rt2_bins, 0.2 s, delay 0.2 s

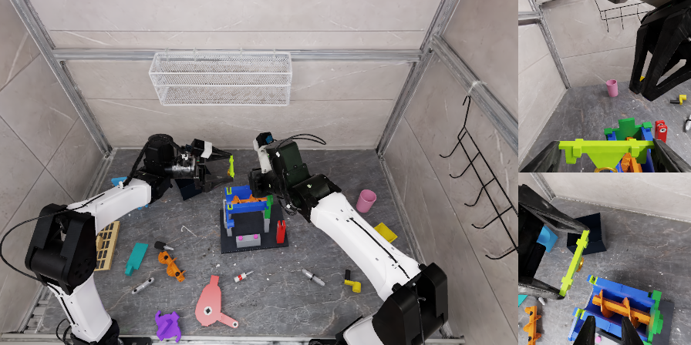R 368 -62 285, 64 48 -59, 44 -87 -23, 22. L 409 17 275, 11 -99 -8, -98 -9 -18, 75. Camera -115 -77 873, 65 1 -76, 1 -100 0

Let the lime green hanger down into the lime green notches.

0 134 141 133 128 134 122 196 130 129 126 126 129 130 162
